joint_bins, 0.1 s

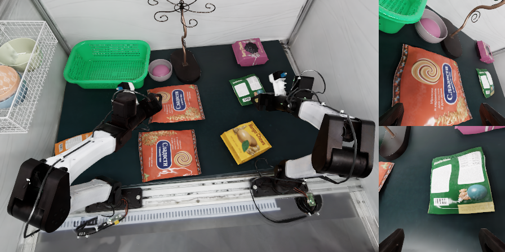R joints -15 79 35 -7 -32 -8, 339 -303 89, 66 37 -65, 22 -93 -31, 92. L joints -25 68 29 9 1 -44, 325 151 144, 79 -38 -48, 0 -79 62, 92. Camera -158 37 830, 47 -3 -88, -8 -100 -1

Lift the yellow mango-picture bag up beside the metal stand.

120 136 137 102 120 110 255 113 130 136 121 125 103 255
